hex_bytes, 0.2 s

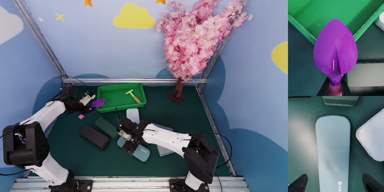R -57 733 263, -21 97 13, 52 0 85, 91. L -344 693 476, 34 82 45, 82 -2 -58, 17. Camera 808, 1 76 65, 100 -1 0

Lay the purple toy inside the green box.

8058028058008008000049268428DA75F7F28BEFFF
